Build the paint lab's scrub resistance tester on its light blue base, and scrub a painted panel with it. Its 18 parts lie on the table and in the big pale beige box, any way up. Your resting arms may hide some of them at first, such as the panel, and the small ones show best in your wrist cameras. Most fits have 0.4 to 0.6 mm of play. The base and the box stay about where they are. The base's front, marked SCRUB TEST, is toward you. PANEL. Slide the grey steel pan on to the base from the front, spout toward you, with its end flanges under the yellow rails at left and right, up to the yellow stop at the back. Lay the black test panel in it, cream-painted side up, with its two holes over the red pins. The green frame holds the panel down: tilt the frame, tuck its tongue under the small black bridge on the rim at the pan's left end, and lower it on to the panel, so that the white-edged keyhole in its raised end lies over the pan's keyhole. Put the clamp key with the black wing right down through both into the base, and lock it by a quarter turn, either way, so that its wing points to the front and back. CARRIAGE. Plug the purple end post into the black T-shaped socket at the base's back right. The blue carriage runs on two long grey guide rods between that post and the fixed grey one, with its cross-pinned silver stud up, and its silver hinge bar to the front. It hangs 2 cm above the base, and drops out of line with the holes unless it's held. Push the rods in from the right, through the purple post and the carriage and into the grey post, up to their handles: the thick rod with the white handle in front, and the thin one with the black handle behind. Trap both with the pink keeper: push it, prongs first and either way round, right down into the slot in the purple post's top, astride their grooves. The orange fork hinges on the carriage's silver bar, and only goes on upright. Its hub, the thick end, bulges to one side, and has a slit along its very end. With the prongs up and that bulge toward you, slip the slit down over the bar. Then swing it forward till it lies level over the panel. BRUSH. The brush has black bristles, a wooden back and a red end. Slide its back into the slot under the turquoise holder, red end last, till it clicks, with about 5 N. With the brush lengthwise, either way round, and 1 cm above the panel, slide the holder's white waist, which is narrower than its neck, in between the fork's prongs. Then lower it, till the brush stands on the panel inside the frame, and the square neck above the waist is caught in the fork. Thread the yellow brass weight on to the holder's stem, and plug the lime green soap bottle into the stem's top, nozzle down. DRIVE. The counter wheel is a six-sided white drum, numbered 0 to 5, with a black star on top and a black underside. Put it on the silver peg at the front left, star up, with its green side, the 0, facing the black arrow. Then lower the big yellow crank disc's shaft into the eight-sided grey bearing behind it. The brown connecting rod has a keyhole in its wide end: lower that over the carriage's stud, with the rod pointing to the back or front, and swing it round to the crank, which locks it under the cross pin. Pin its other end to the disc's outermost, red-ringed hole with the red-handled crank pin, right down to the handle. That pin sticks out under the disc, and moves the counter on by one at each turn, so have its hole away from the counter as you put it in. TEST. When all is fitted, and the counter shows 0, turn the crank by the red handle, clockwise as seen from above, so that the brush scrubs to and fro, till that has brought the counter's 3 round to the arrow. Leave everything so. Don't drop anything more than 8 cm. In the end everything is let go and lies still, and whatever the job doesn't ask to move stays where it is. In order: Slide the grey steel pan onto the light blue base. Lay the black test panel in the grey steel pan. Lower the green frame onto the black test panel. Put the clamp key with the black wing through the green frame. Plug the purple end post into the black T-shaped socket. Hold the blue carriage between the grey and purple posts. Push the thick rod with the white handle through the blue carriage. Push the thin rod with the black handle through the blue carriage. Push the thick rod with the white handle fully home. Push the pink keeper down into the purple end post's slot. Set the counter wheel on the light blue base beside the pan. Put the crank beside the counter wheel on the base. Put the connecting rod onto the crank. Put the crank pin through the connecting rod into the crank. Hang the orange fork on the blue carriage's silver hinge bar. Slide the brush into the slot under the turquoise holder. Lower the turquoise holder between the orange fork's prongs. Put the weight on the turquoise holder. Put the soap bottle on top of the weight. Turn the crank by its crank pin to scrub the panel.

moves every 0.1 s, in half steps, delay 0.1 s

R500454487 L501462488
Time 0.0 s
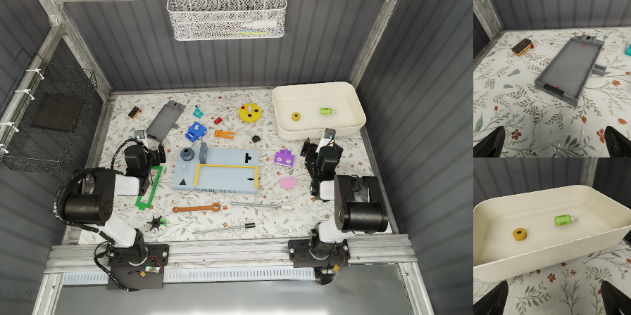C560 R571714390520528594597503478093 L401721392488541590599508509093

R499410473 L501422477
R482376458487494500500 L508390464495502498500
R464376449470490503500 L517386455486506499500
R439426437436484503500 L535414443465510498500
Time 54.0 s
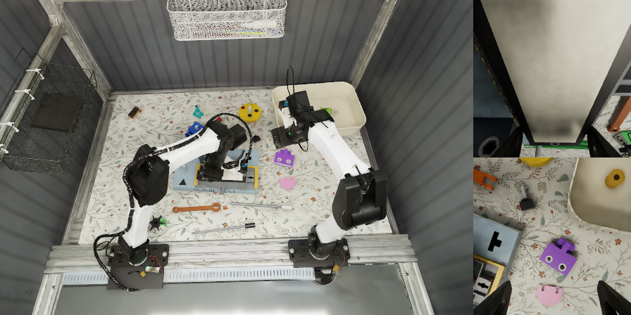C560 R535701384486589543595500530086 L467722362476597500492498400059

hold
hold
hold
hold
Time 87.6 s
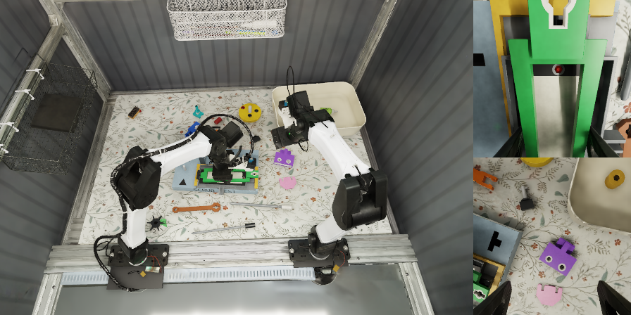C560 R535700384486589543595500530086 L483725361519598497492498400055

L497494499
L496494497
L495496498
L493496499
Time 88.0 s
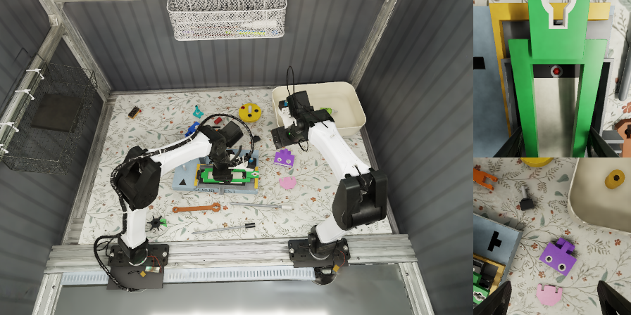C560 R535700384486589543595500530086 L483724361519598496491498400055

L496496500
L496496500
L496496500
L496496500
L496496500
L496496500
L498496501
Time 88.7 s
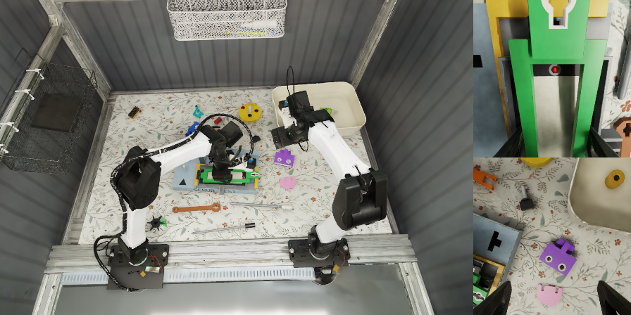C560 R535700384486589543595500530086 L483724361519598495491497400055

L499496503
L499496503
L499496503
L499496503
L499496503
L496494505504500500490
L489490506
L489492506
L486498503
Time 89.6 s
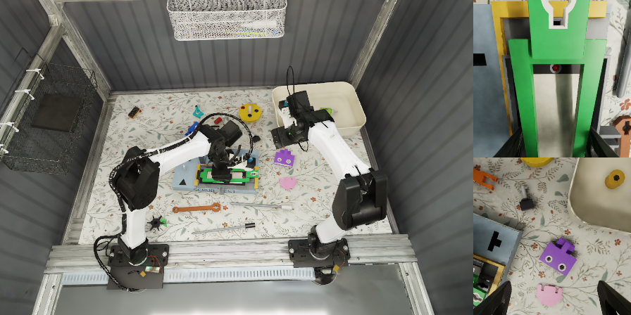C560 R535700384486589543595500530086 L482723361520598496491498400055

L482506500
L481510499
L478512496
L474514498
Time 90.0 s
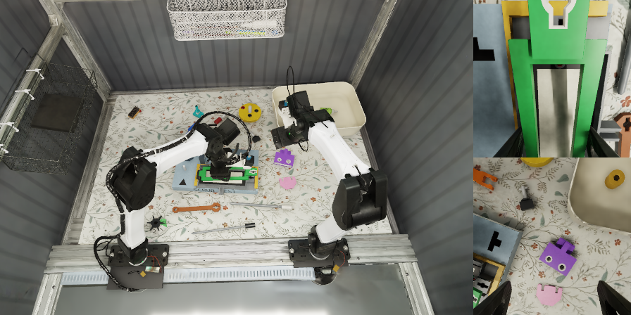C560 R535700384486589543595500530086 L482722362521598497492499400055

L472514499
L474516498501500506490
L476518497499500507490
L474518498500502509490
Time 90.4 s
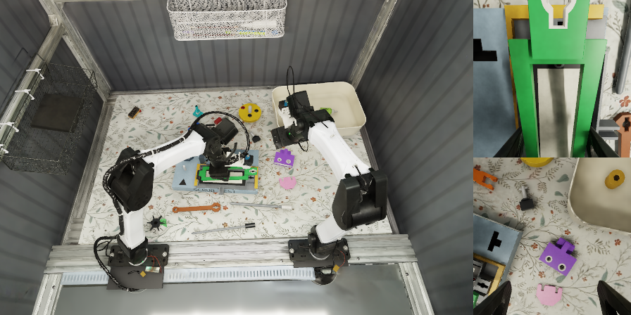C560 R535700384486589543595500530086 L481721362524597498491500400055

L476520497498502510490
L474520498498500510490
L476518497498500510490
L476518497497500511490
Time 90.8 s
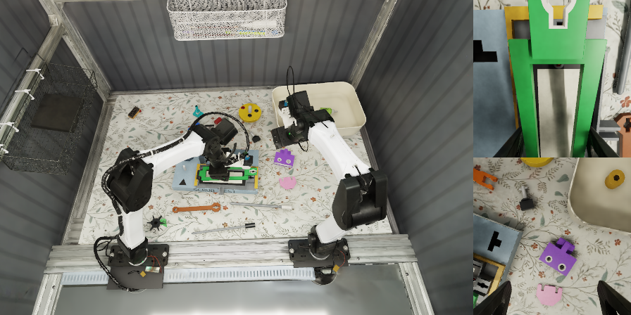C560 R535700384486589543595500530086 L481721362524597498491501400055

L476514497497498511490
L500500500500500500490
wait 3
L499506498497498504490
L497512495494498506490
L493514495495498507490
L488518495493498508490
L488518495493498508490
L488518495493498508490
L488518495495498507490
L488516495495498507490
L488516495495498507490
L488516495495498507490
L488516495495498507490
L490516494495498507490
L499514494494498506490
L505514493494498506490
L511512492495498503490
L511508492495498503490
